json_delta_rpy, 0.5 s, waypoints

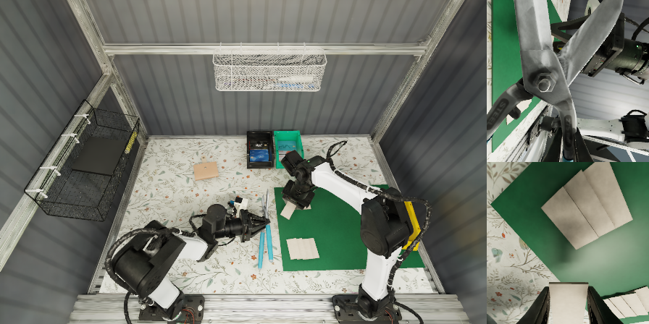R 331 -105 76, 3 11 -99, -53 -84 -11, 35. L 233 2 128, 20 -97 -16, 20 -12 97, 13. Camera -108 61 900, 61 2 -79, 0 -100 -2

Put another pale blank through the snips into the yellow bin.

{"right": {"position": {"x": 33.0, "y": 20.3, "z": 31.4}, "rotation": {"roll": 5.9, "pitch": 0.1, "yaw": -24.6}, "grip": 0.25}, "left": {"position": {"x": 0.1, "y": -0.1, "z": 0.0}, "rotation": {"roll": 0.0, "pitch": 0.1, "yaw": 0.0}, "grip": 0.00}}
